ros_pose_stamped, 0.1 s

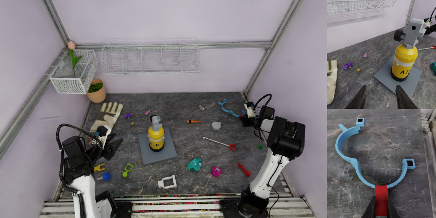R 498 -462 29, 74 12 -67, 14 -99 -3, 18. L 254 268 230, 75 -59 -30, -61 -79 0, 41. Camera -110 67 878, 63 -2 -77, -2 -100 0
right_pose: {position: {x: 0.4979, y: -0.4621, z: 0.0294}, orientation: {x: -0.911, y: -0.057, z: -0.407, w: 0.042}}
right_gripper: {position: 0.0176}
left_pose: {position: {x: 0.2539, y: 0.2678, z: 0.2303}, orientation: {x: 0.762, y: -0.260, z: 0.560, w: 0.193}}
left_gripper: {position: 0.0411}

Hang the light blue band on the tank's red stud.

right_pose: {position: {x: 0.4997, y: -0.4623, z: 0.0528}, orientation: {x: -0.904, y: -0.060, z: -0.421, w: 0.034}}
right_gripper: {position: 0.0002}
left_gripper: {position: 0.0401}
